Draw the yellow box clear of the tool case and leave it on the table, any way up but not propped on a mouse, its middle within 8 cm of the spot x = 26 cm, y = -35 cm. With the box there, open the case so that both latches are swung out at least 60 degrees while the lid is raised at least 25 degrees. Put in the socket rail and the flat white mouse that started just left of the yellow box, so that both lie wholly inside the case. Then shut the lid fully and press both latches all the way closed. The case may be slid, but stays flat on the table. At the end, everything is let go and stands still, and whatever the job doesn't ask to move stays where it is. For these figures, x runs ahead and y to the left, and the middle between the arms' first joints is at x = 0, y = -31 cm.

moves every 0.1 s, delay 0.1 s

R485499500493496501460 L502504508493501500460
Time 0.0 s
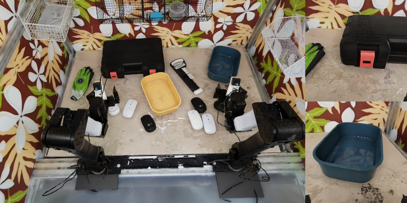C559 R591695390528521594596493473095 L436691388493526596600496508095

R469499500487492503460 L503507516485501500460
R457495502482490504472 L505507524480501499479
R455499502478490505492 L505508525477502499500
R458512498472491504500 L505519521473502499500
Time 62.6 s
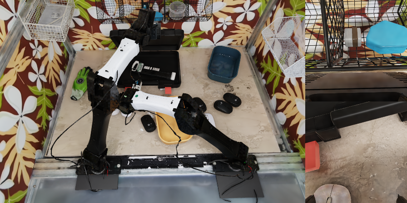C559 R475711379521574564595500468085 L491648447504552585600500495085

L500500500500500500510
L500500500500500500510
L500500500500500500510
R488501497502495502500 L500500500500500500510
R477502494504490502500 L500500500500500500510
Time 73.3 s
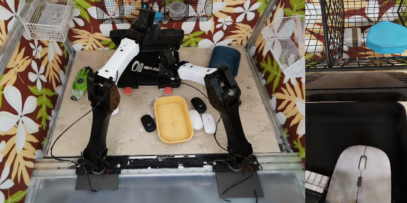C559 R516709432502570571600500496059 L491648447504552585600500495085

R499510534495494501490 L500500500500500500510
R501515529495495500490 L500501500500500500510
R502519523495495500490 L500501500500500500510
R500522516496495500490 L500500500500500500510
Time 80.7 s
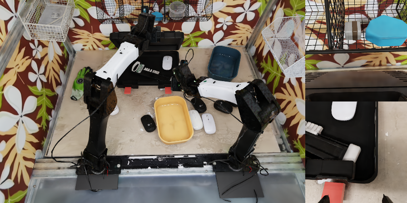C559 R530702398493574566599511498056 L491650443505549587600499495085

R529492487489498524500 L498515477502501501510
R526496485488497524500 L497518476502501501510
R523498485488496524500 L498520474502501502509
R512499488490494525500 L497524473502500502509
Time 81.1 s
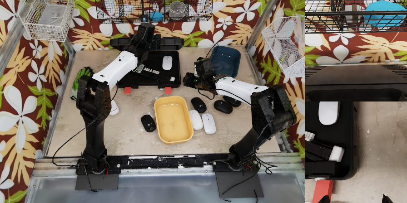C559 R541699398479577560594532493056 L491654436505546589600498495086

R502499490492493526500 L497526472503500502509
R492499493494492526500 L497530471503500502509
R487499497495492527500 L497533471504500503509
R488499498497494520500 L496536473504501503509
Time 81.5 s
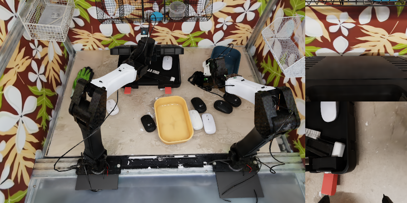C559 R544699397460575552585552491056 L490662427506542590600497495087

R491500497498495513500 L496538474504501503508
R493498495500497508500 L497527482503501503508
R495497496501498505500 L496529485504501504508
R497500496501498503500 L496531485505501504508
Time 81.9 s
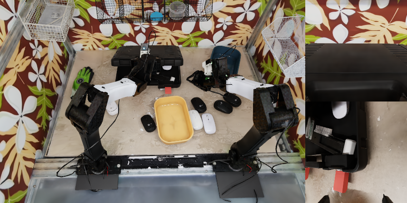C559 R542699397449571549578562492056 L490672418506539592600497495087

R498500496 L496526488504501504508
R499500497 L496525490505500504508
L496524492506500504508
R501498500 L496526493507500504508
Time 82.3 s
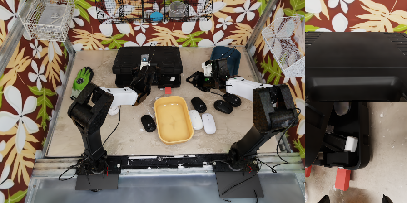C559 R541699396447570548577563493056 L490683413506537593600496495088

R501498501 L496524495507501504507
R501498501 L496517498507500504507
R501498500 L496507501508500504507
R501498500 L497495503508500503507
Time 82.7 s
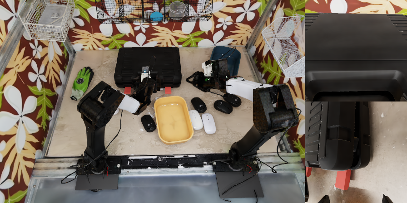C559 R541699396447569548577564493056 L490697409506537593600497494088

R501498500 L497491504508500503507
R500498500 L496488504508500503507
L496489504508500504507
L496489504507500504507
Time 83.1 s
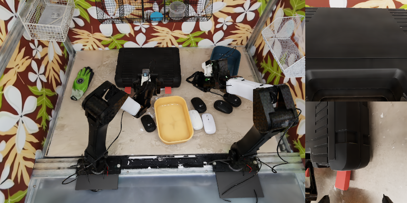C559 R541699396447569549577564493056 L490700408507536593600497494088

L497492504506500504507
L496495504505500504507
L496498503504500504507
L496501503504500504507
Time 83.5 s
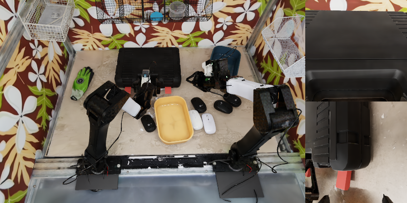C559 R541699396447569549577564493056 L490700408507533594600497494088

L496501503503500504507
L496501503502500504507
L496501503501500504507
L496501503500500504507
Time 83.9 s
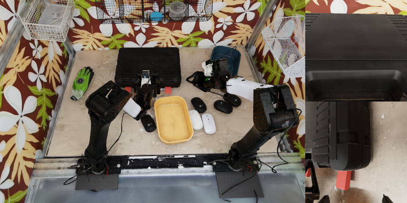C559 R541699396447569549577564494056 L490700408507530595600497494089

L496501503500500504507
L496501503500500504507
L496501503500500504507
L496501503500500504507
L496501503500500504507
L496499505500500504507
L496498506500500504507
L496490510500500504507
L496481514500500504507
L497472518500500504507
L497464522500500504507
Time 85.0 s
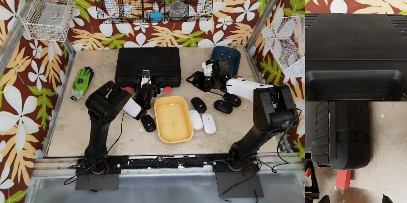C559 R541699396447569549577564493056 L490700408507531595600497494089

L496463524502500504507
L496463525504500504507
L496462526506500504507
L497461527508500504507
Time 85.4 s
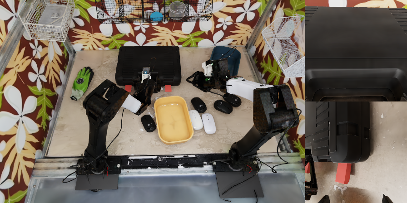C559 R541699396447569549577564493056 L490700412506538592600497494089

L497460528509501503507
L497459529510500503506
L497459530511500503506
L498459531511500503506
